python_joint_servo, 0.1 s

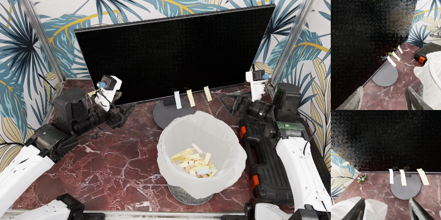R joints -6 57 52 -13 -50 11, 316 -208 317, 68 70 -21, 58 -69 -44, 64. L joints -31 50 56 -19 8 6, 270 118 344, 75 -61 -24, -64 -76 -6, 64. Camera -208 -12 867, 65 1 -76, 1 -100 0
right.servo_j([-0.111, 0.997, 0.904, -0.226, -0.877, 0.195])
right.gripper.move(0.064)
left.servo_j([-0.544, 0.872, 0.969, -0.333, 0.135, 0.102])
left.gripper.move(0.064)

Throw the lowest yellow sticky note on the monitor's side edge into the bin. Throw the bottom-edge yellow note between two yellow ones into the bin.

right.servo_j([-0.152, 1.102, 0.846, -0.010, -0.977, 0.251])
right.gripper.move(0.065)
left.servo_j([-0.386, 0.839, 0.934, -0.331, 0.315, 0.177])
left.gripper.move(0.065)
